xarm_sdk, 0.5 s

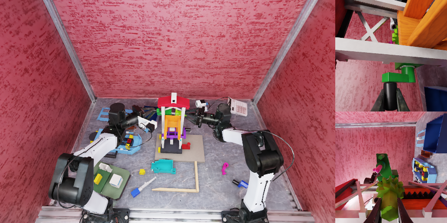R 429 -48 226, 22 97 0, -1 0 -100, 21. L 417 119 262, 61 -78 -15, -23 1 -97, 17. Camera -122 37 898, 65 1 -76, 2 -100 1
right.set_servo_cartesian([428.9, -48.1, 226.0, -90.0, 0.5, -12.9])
right.set_gripper_position(182)
left.set_servo_cartesian([416.6, 119.2, 262.1, -98.7, -10.3, -140.6])
left.set_gripper_position(152)

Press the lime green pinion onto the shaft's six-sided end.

right.set_servo_cartesian([429.8, -37.5, 226.8, -91.3, 6.4, -13.0])
right.set_gripper_position(0)
left.set_servo_cartesian([413.7, 115.6, 259.7, -98.6, -9.9, -140.2])
left.set_gripper_position(0)
